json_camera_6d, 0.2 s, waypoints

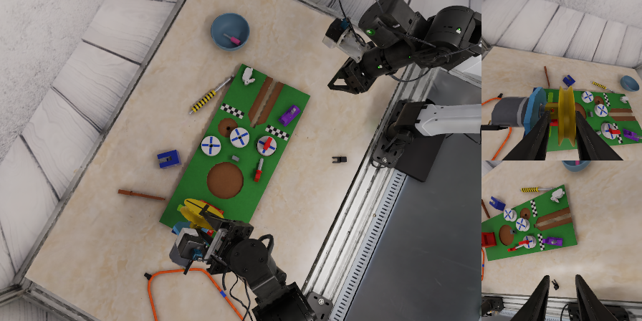R 227 -189 678, -45 9 89, 61 -70 38, 38. L -74 131 587, -68 -40 61, 45 -89 -8, 33. Camera 845, 0 -13 -99
{"right": {"position": [0.227, -0.189, 0.678], "rotation": [-0.652, -0.713, -0.258, 0.612, -0.696, 0.377], "gripper": 0.038}, "left": {"position": [-0.074, 0.131, 0.587], "rotation": [-0.577, -0.216, -0.788, 0.447, -0.891, -0.084], "gripper": 0.033}}

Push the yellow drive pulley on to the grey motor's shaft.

{"right": {"position": [0.227, -0.189, 0.678], "rotation": [-0.652, -0.713, -0.259, 0.611, -0.696, 0.377], "gripper": 0.037}, "left": {"position": [-0.073, 0.127, 0.587], "rotation": [-0.576, -0.214, -0.789, 0.459, -0.883, -0.095], "gripper": 0.033}}
